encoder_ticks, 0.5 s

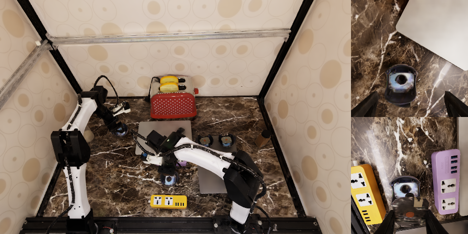R joints 53 100 80 -62 -3 -23, 212 -21 114, 5 16 -99, 97 -25 0, 41. L joints -5 135 127 -76 19 58, 477 230 101, 7 -32 -94, -88 -46 9, 92. Camera -110 -72 903, 61 0 -79, -4 -100 -3
2650,3185,2959,1348,2010,1784,41,1993,3581,3494,1180,2265,2709,92

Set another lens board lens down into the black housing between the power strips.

2677,3245,3003,1267,2050,1809,31,1984,3627,3545,1155,2177,2750,92
